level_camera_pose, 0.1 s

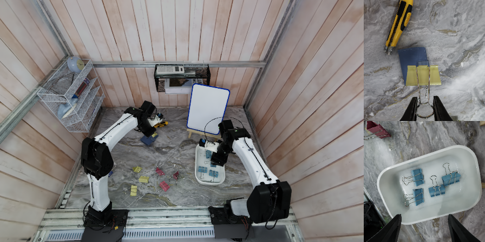R 172 741 360, -23 97 8, 37 1 93, 70. L -191 763 532, 6 96 26, 71 15 -69, 20. Camera 895, 0 78 63, 100 0 0
R543685340477597508537501593070 L452691383506596526571515431020

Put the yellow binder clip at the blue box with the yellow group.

L452689382506596527571515431000
